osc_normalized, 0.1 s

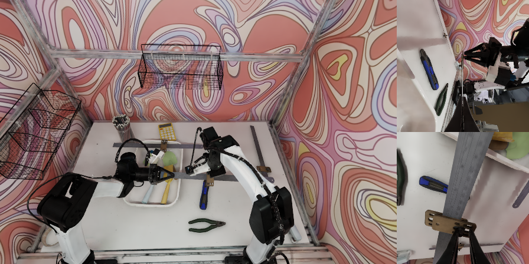R 333 -160 167, 18 6 -98, 95 26 19, 18. L 318 9 155, -1 -100 -8, -21 -7 98, 2. Camera -77 -74 910, 64 -4 -76, -3 -100 3

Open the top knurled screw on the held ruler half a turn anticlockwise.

[-0.002, -0.001, 0.010, 0.002, 0.001, -0.007, 0.50, 0.004, 0.000, -0.002, 0.004, 0.002, 0.006, 1.00]
